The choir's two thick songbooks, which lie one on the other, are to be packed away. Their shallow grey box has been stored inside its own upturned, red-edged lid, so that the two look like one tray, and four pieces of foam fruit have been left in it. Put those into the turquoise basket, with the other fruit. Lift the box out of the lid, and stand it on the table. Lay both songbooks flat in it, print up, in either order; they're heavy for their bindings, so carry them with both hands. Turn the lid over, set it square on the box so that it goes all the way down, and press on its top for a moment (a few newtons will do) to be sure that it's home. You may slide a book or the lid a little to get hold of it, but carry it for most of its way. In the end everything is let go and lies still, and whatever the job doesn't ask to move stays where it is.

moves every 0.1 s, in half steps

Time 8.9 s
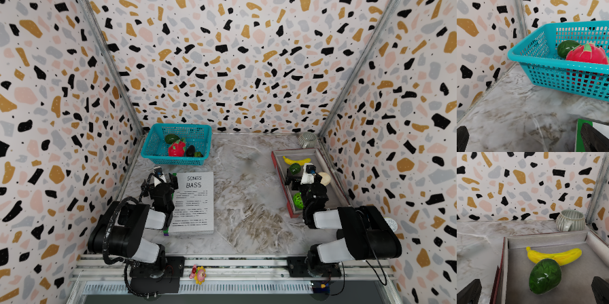C550 R584681376503511599600498497105 L417689367455521587589514543105

R503504508485506506482 L520488501492514501495
R506508517472512510482 L540478501484528500495
R509504525463520517490 L558464504478540501500
R510504528459524519500 L569464510473546502500
R515522522451526521500 L573478510465550505500
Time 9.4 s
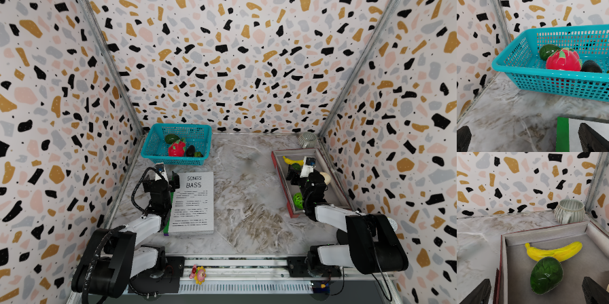C550 R584680380508526596599504490087 L424682367470526592595515527101

R518536515445528521500 L576490506459552506500
R518536513443528520500 L574490502459554506500
R515534510443528520500 L575484498461554505500
R515540508443528520500 L575480496463554503500
R514542504443528518500 L575476494465554503500
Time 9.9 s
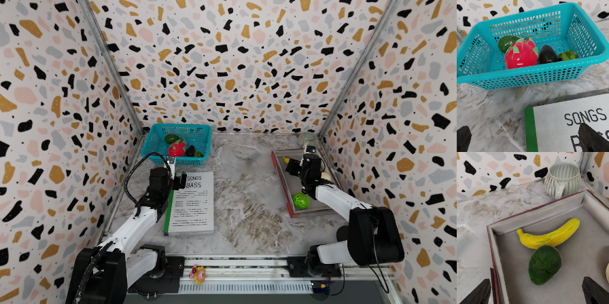C550 R586683386516556582596511474087 L437678369497546589598519493101

R514538502443528518500 L576470492467554504500
R516532500443528518500 L574470492469552504500
R516528498445528519500 L574474492467552504500
R515528496445528519500 L574474490467554504500
R517528492443528518500 L574472488469554502500
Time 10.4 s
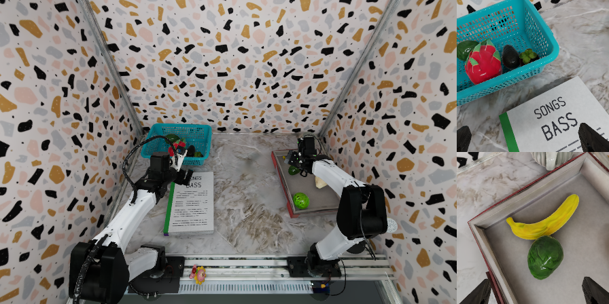C550 R587687392518579559590511458087 L449671370521562576591515462101

R514528490443526520500 L575468486469554502500
R512526486445526519500 L571470482472552500500
R511524479449522517500 L563472482474548500500
R508520475455520516500 L553478479478540501500
R506516471466514511500 L537486481484530500500
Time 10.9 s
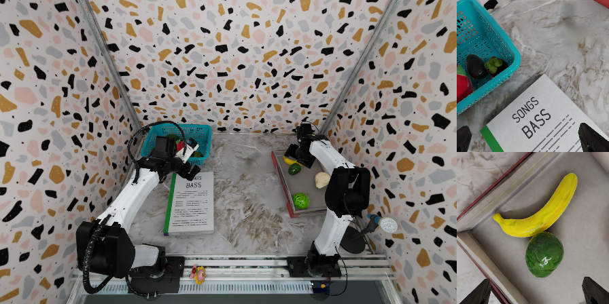C550 R589690395515593535583507445087 L460666370538573557578508438101

R506512473470512510500 L533486482488526500500
R505510476473512508500 L526484485490522499500
R506506485475512507500 L527478492492522499500
R506508485477510507500 L527478492494520497500
R507508481477510507500 L527478492494520497500
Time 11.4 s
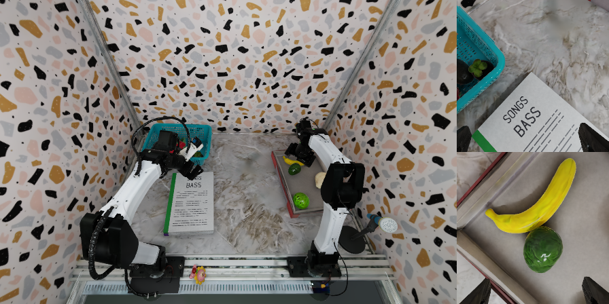C550 R589691395513596524580504440087 L463665369543577548571503430101

R507506481477510505500 L527480492492520497500
R508506483479510505500 L525478495494518497500
R507506481481508503500 L521482495496514497500
R505504478486506502500 L515486492498512498500
R505504478488504502500 L511486493498510498500
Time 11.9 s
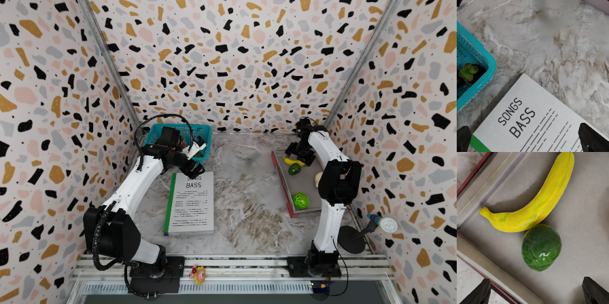C550 R589691395511598517578502438087 L466664368546578542567500426101

R506502483490504501500 L511486495500508498500
R506502485492504501500 L510484497502506498500
R506502489494504501500 L508484497503506496500
R503502492 L508486499503504496500
R501502496 L504490501
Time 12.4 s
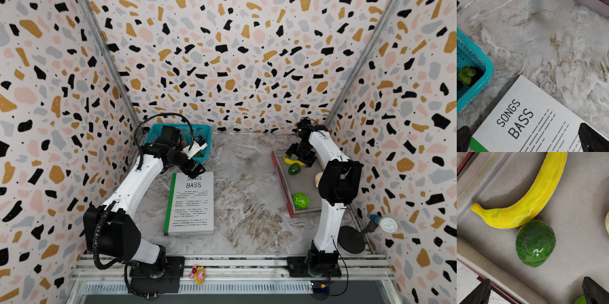C550 R590691393511598514577500436087 L467663368548578541565500424101

L502494500
hold
hold
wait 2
R503530506
R507556509
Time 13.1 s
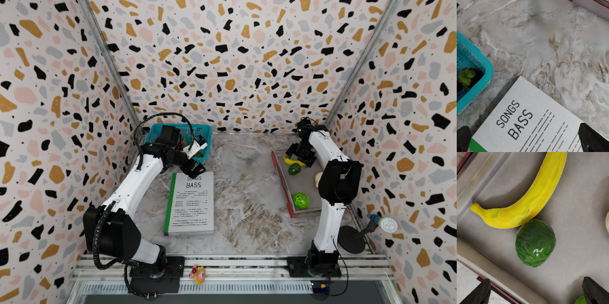C550 R590692393511598514577501436087 L467662368548577541565500424101

R511576512
R509570509
R506560513
R504546513
R503542510
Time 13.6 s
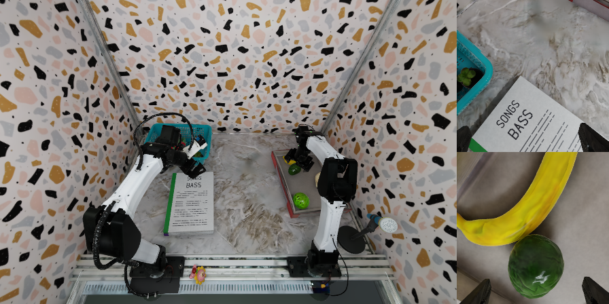C550 R591703394511599513576500435087 L467662368548577541565500424101

R503534506
R503534505
R502532502
R502532500
R502534498
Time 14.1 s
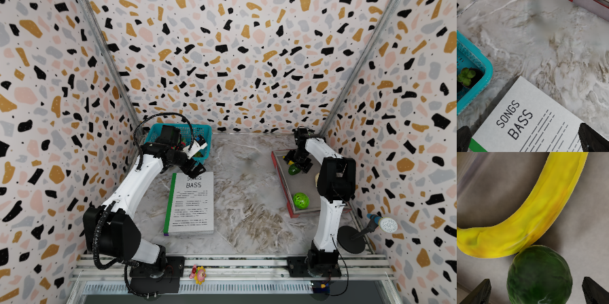C550 R591707395511598514576501435087 L467662368548577541565500424101

R502532498
R502532498
R502528498
R502522498498496500495
R503518496498496500495
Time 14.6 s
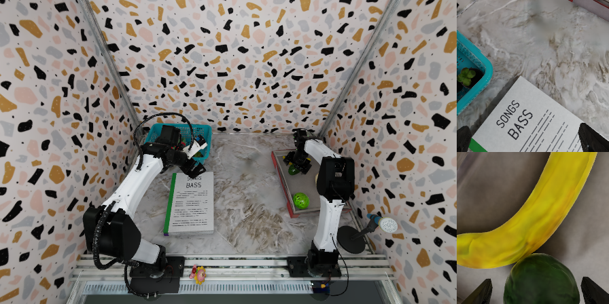C550 R591710396511599514576501435084 L467662368548577541565500424101

R503514496498496500494
R501512496498496498494
R501512496498496498494
R501512496498498500494
R501510496498498500494
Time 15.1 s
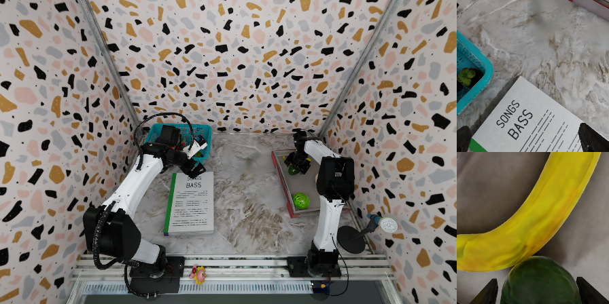C550 R592711395510599513577500436073 L467662368548577541565500424101

R500504498498498500494
R500502498500500500494
R500500500500500500494
R500500500500500500494
R500498500500500500494
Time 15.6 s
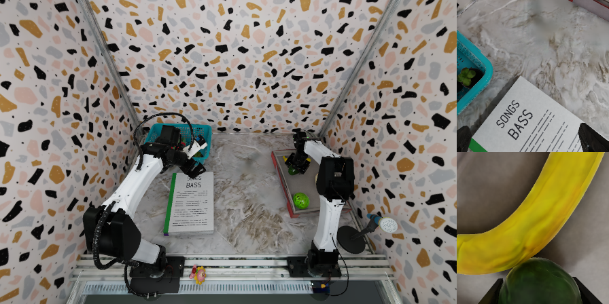C550 R592712395510599513577500436062 L467662368548577541565500424101

R500498500500500500494
R500498500500500500494
R500498500500500500494
R500498500500500500494
R500498500500500500494
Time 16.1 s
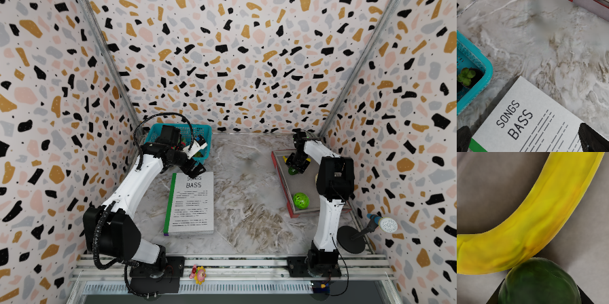C550 R592712395510599513577500436052 L467662368548577541565500424101

R500498500500500500494
R500498500500500500494
R500498500500500500495
R500498500500500500495
R500498500500500500507
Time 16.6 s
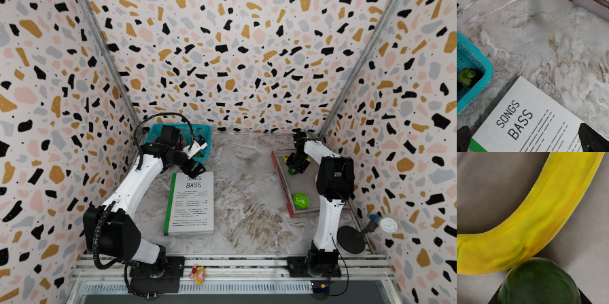C550 R592712395510599513577500436051 L467662368548577541565500424101

hold
hold
hold
R498468500502500498500 L504502501497500495500
R498438498504500499500 L508502503493500493500
R496410497506500499500 L514502504489498488500
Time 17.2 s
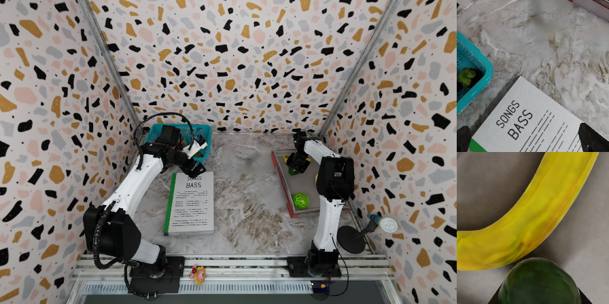C550 R592711394510599511577499436051 L467662368549577541565499424101

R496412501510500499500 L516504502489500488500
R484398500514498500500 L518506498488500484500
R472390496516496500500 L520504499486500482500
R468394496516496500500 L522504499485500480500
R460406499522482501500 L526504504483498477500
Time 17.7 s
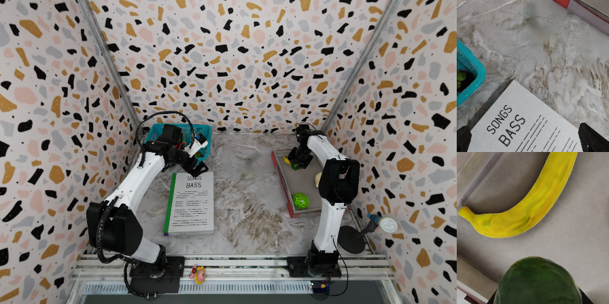C550 R589698394510598516578502438050 L470663369553576537566490425101

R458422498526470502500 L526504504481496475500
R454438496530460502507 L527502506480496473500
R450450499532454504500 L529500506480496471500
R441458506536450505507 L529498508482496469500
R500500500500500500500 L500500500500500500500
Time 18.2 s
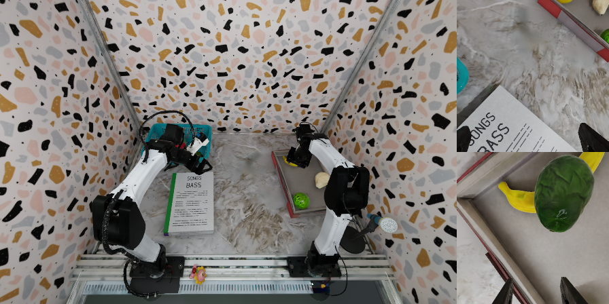C550 R583691390504596527589509456045 L474664369561573531566475429101

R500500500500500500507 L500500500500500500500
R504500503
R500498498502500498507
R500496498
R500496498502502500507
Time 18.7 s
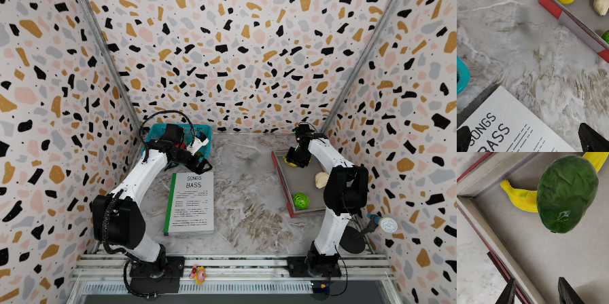C550 R582691391504596526589508456041 L474664370561573532567475430101

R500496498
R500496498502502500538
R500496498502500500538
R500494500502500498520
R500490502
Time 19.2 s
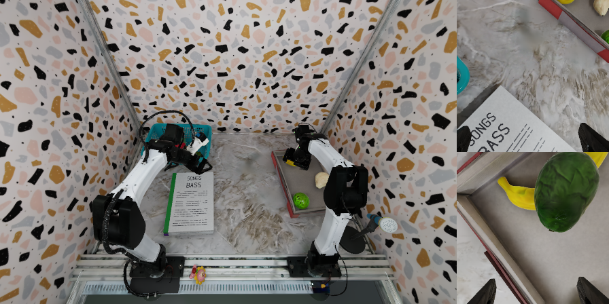C550 R583692390504597525589508456077 L474664370561573532567475430101

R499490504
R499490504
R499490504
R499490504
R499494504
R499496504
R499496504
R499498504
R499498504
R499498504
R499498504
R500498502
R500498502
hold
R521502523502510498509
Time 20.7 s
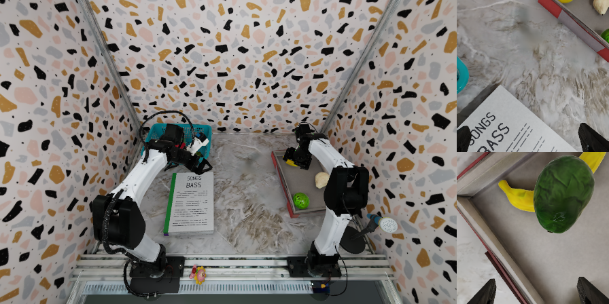C550 R583691390505596527589508456079 L474664369561573531566475430101

R542506544501520494509
R555512556499526492505
R569536556493532489500
R567556540486534488500
R560556531484532488500
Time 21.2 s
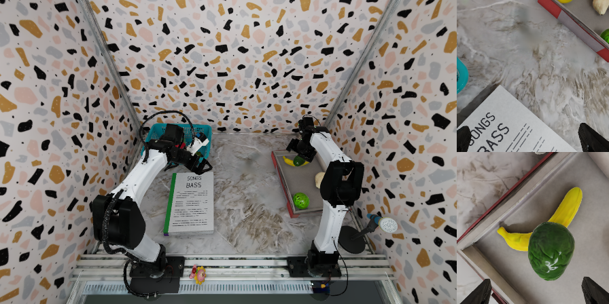C550 R592689404514594531582507443086 L474664369561573531566475429101

R542546514485522492500
R530550500487514494500
R521558491486508498500
R519566493486506498500
R515564494488504498500
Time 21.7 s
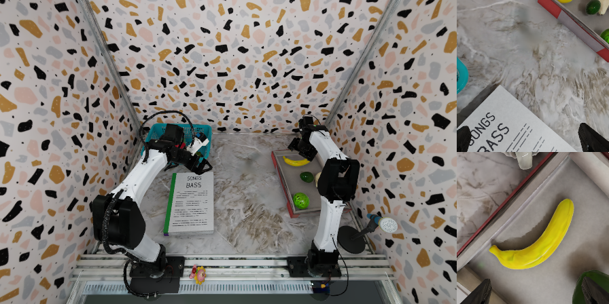C550 R596692406518594529578504437086 L474664369561573531566475429101

R513566494488502498500
R511566491488502498500
R511568491488502498500
R511570491488502498500
R513570492486502500500
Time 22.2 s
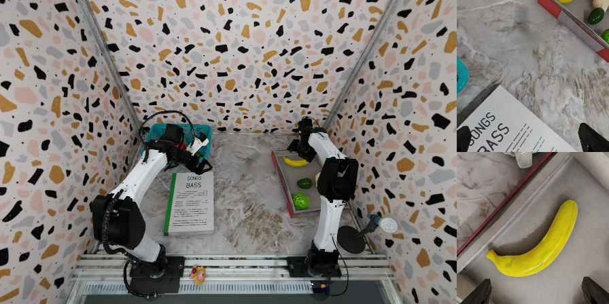C550 R596696407518594529577505437086 L474664369561573531566475429101

R513570492488502500500
R512564489488502498500
R510556489488502498495
R508550487488500498495
R508548487488500500494
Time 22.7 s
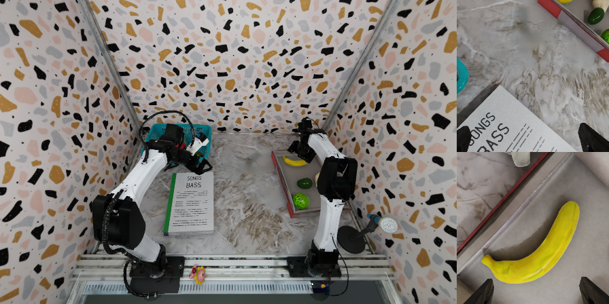C550 R597698408519594529577504436081 L474664369561573531566475429101

R506548487488500500494
R506548487488500500494
R506544487488500500494
R504530488492500499494
R503512494496500499494
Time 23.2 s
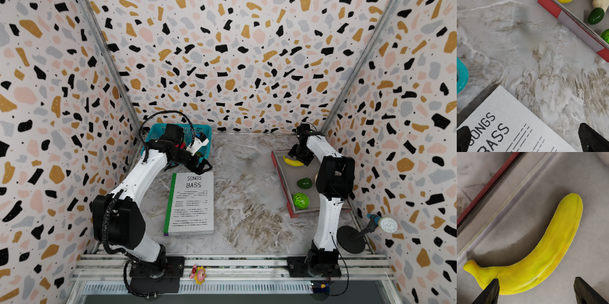C550 R598704406519595524577501436070 L474664369561573531566475429101

R500498498500500500494
R500494502500500500494
R502494502500500500494
R502494502500500500494
R500494502502500500494
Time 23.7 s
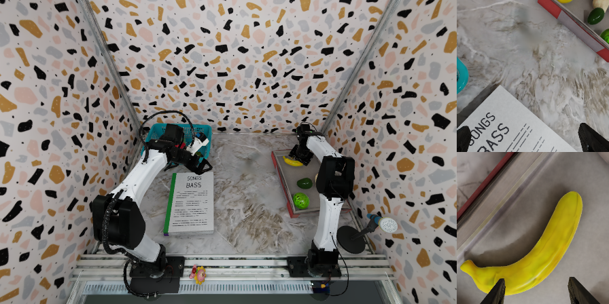C550 R598705406519595523577501436059 L474664369561573531566475429101

R500494502500500500494
R500494502500500500494
R500494502500500500494
R500498500500500500494
R498502498500500500494
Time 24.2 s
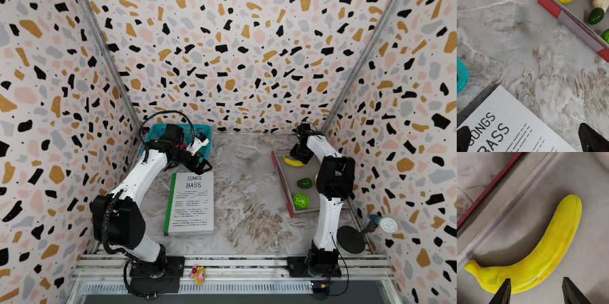C550 R598704406519595524577501436048 L474664369561573531566475429101

R500502498500500500494
R500502498498500500494
R500502498498500500494
R500502498500500500494
R500502500500500500494
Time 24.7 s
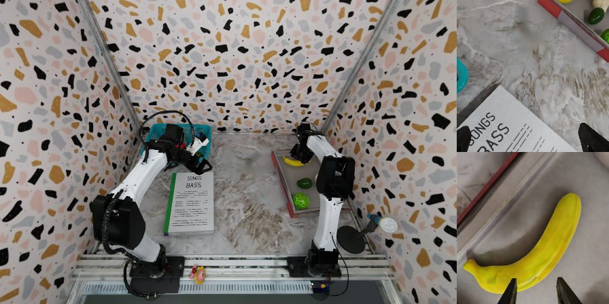C550 R598704406519595524577501436037 L474664369561573531566475429101

R500502500500500500494
R500502500500500500494
R500502500500500500494
R500502500500500500494
R500502500500500500494
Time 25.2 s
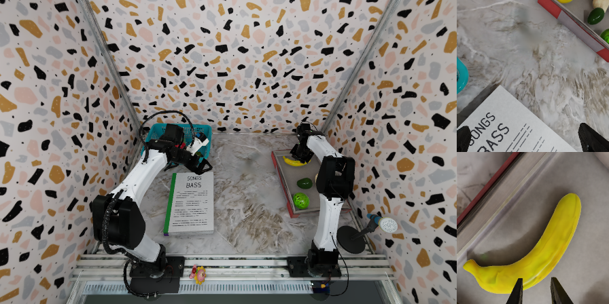C550 R598704406519595524577501436026 L474664369561573531566475429101

R500502500500500500494
R500502500500500500494
R500502500500500500494
R500502500500500500494
R500502500500500500494
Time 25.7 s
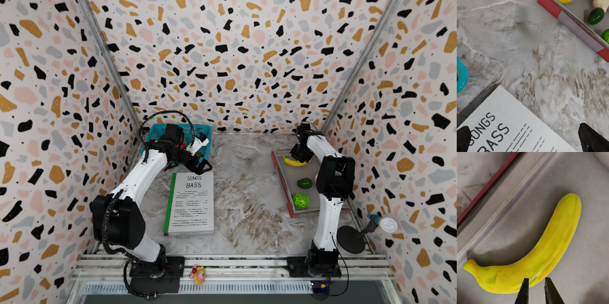C550 R598704406519595524577501436015 L474664369561573531566475429101

R500502500500500500494
R500502500500500500495
R500500500500500500495
R500502500500500500495
R500500500500500500495
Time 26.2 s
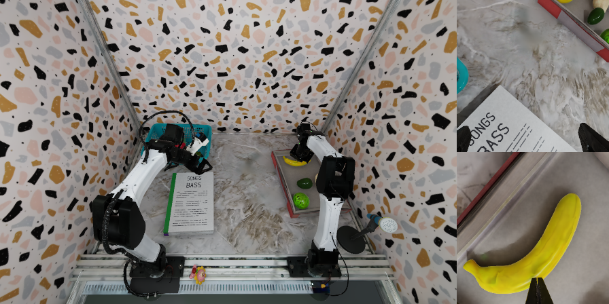C550 R598704406519595524577501436001 L474664369561573531566475429101

hold
hold
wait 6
R499478476500504500530
R499454451500510502530
R499444437497524504540
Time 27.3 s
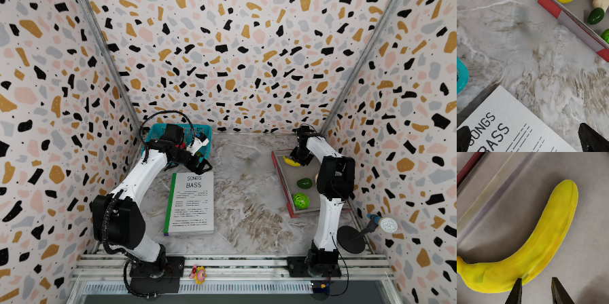C550 R598706401519596519576498434034 L474664369561573531566475429101

R500424441503538506540
R500426441505548507540
R500444427501552508529
R500458415497554510515
R498460413495556509505
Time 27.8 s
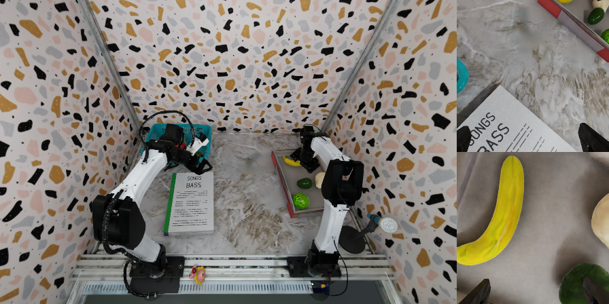C550 R598699390519597514556500417088 L474664369561573531566475429101

R499462437499542506500
R500460441499540506500
R502464444499538506500
R500466439499538506500
R500468454499528506500
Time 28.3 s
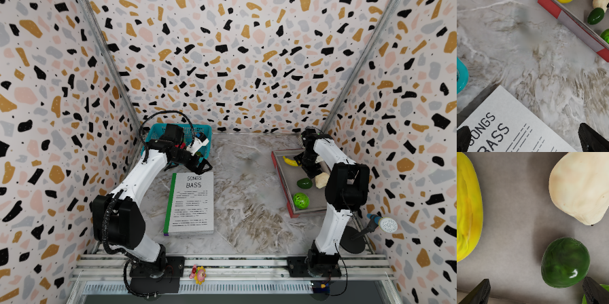C550 R598696381519598507537500407088 L474664369561573531566475429101

R498468459499524506500
R497470463501522504500
R495472461499520506500
R495470461499520506500
R495470465501518506500
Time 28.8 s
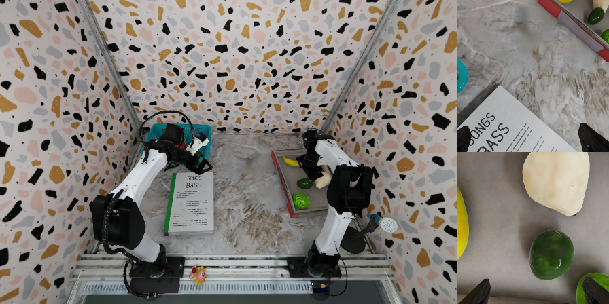C550 R598695377519598505526500404088 L474664369561573531566475429101

R495472463501518506500
R493474463499518506500
R494474471501514506500
R493476477499510506500
R495478479499508504500
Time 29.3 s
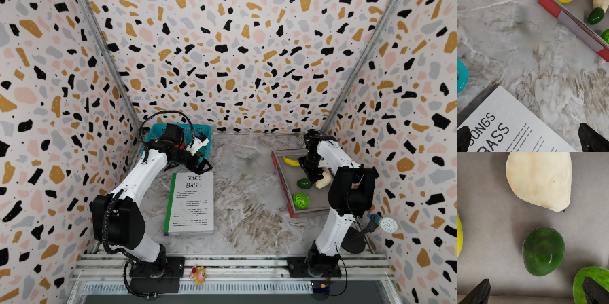C550 R598694375518598503520500402088 L474664369561573531566475429101

R495478481501506504500
R494478483501504504500
R494478483
R496478487
R497488490
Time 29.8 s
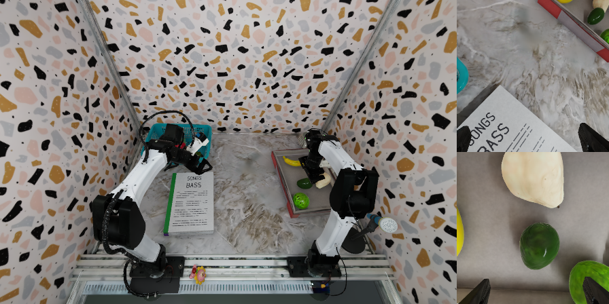C550 R598692373517598504518501402088 L474664369561573531566475429101

R497496494
hold
hold
hold
hold
R506524503499510508500
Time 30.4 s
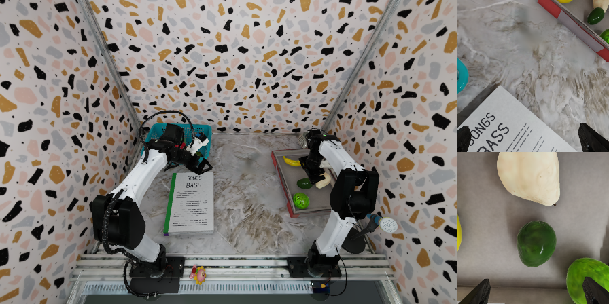C550 R598691372516599503517501402088 L474664369561573531566475429101

R514546502498522518500
R516568502497528524500
R513580506497530524500
R503568510498520518500
R496560514498510512500
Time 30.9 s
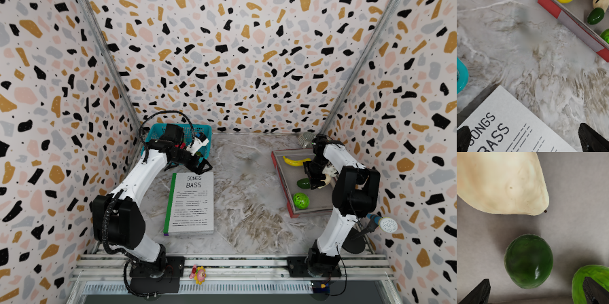C550 R601700371505600499502499400088 L474664369561573531566475429101

R496552516501504506500
R498554512
R499548508
R501542508
R503538508
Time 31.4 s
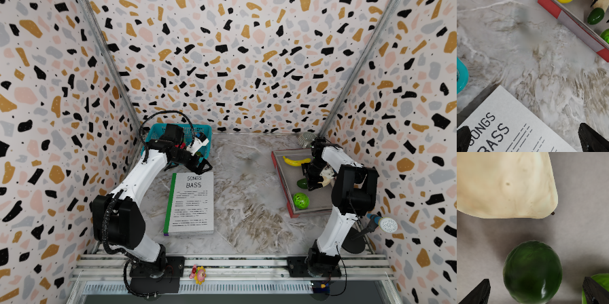C550 R600705372503600501501501400088 L474664369561573531566475429101

R501540506
R501544504
R501544504
R501542504
R501536504
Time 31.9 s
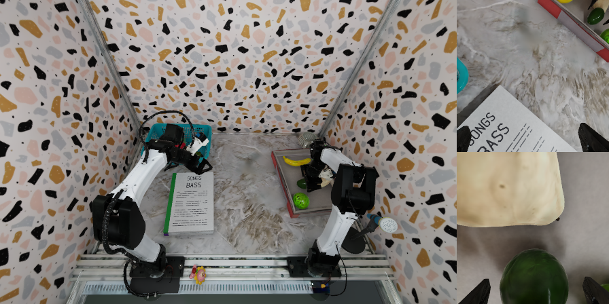C550 R600708372503600501501501400088 L474664369561573531566475429101

R501530504498500500495
R501526504498500500495
R502524502498500502494
R502524500496500501494
R502524500496500501494
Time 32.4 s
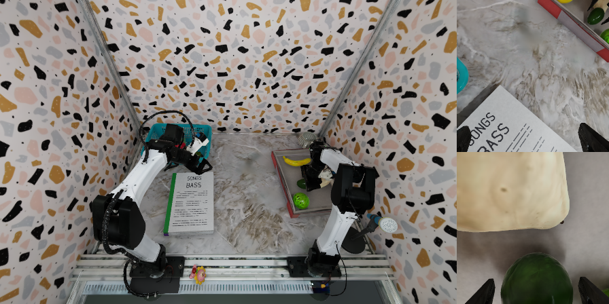C550 R601710372503600501500501400079 L474664369561573531566475429101

R500520500496500501494
R500512500498500500494
R500504500500500500494
R500500500500500500494
R500500500500500500494
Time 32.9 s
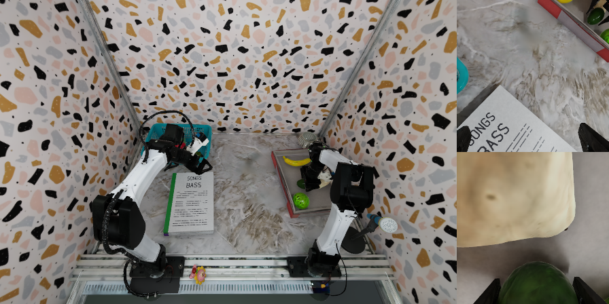C550 R601712372503600500500500400068 L474664369561573531566475429101

R500498500500500500494
R500498500500500500494
R500500500500500500494
R500500500500500500494
R500498500500500500494
